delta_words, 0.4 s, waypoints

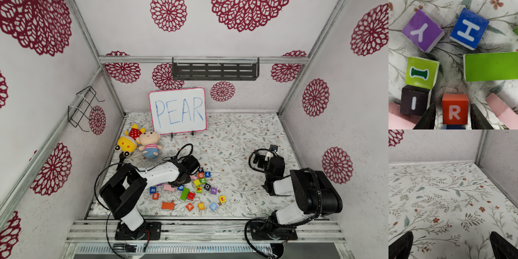R 400 803 485, 21 32 92, 98 -4 -21, 93. L -81 863 359, -11 96 28, 95 1 32, 40. Camera 884, 0 77 64, 100 0 0

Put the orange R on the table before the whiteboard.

L right 1 down 1 near 1 tipaway 0 close 2
